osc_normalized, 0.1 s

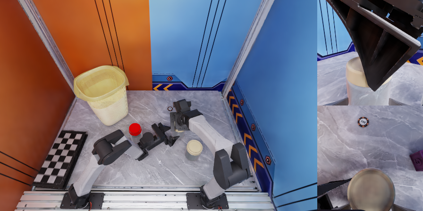R 336 -190 109, 50 4 -87, 5 -100 -1, 71. L 352 -162 50, 54 -84 7, -84 -54 0, 69. Camera -126 -67 881, 64 0 -77, 0 -100 0

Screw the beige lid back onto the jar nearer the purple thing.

[-0.002, 0.000, 0.000, 0.000, 0.000, 0.000, -0.68, 0.000, 0.000, 0.000, -0.003, -0.001, 0.004, -0.58]
